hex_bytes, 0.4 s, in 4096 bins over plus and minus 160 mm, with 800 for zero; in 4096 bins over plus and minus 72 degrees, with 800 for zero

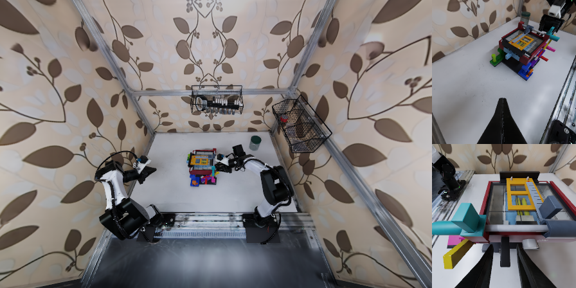R -4 766 433, -86 50 3, 4 1 100, 37. L -379 672 365, 61 56 56, 67 0 -74, 0. Camera 896, -2 77 64, 100 2 0

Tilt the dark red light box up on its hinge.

800800800800800800FFF800800800800800800FFF
